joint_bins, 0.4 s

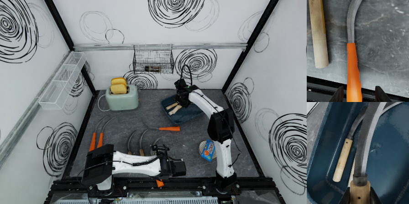R joints 21 127 115 -56 14 62, 498 -148 133, 44 -9 -89, -62 -75 -23, 22. L joints -84 96 63 -58 -20 -99, 85 31 74, 33 5 -94, 23 -97 3, 40. Camera -125 61 883, 65 -1 -76, -1 -100 0

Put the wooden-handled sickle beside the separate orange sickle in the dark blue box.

126 146 160 113 131 139 0 128 128 128 128 128 128 114
